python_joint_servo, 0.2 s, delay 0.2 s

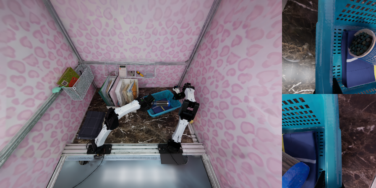R joints -23 126 114 -67 -26 -36, 461 -422 113, 31 33 -89, 30 -92 -24, 12. L joints -54 132 123 -57 -11 -76, 343 -120 110, 37 -21 -91, 34 -88 34, 12. Camera -120 -58 884, 64 0 -76, -1 -100 -1
right.servo_j([-0.408, 2.205, 1.989, -1.171, -0.451, -0.634])
right.gripper.move(0.012)
left.servo_j([-0.947, 2.311, 2.152, -1.003, -0.190, -1.320])
left.gripper.move(0.012)

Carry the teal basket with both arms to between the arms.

right.servo_j([-0.445, 1.914, 1.664, -1.068, -0.478, -0.624])
right.gripper.move(0.000)
left.servo_j([-0.994, 2.068, 1.886, -0.925, -0.200, -1.310])
left.gripper.move(0.000)
